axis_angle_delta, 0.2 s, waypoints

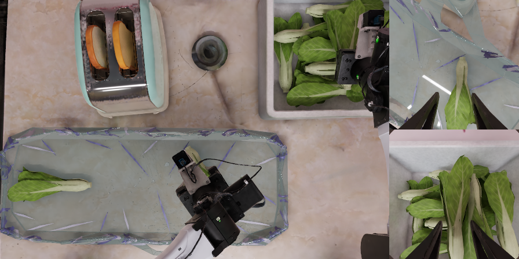R 564 -316 137, 53 -1 -84, 0 -100 1, 51. L 284 29 79, 34 23 -91, 54 -84 -1, 61. Camera 366 10 953, 4 3 -100, 0 -100 -3

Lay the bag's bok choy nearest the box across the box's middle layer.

right position: -1.0 0.3 2.0; rotation: 0.13 0.99 0.00 3.5; gripper: 5.1
left position: -0.8 6.4 2.7; rotation: 0.02 0.00 1.00 14.8; gripper: 6.1
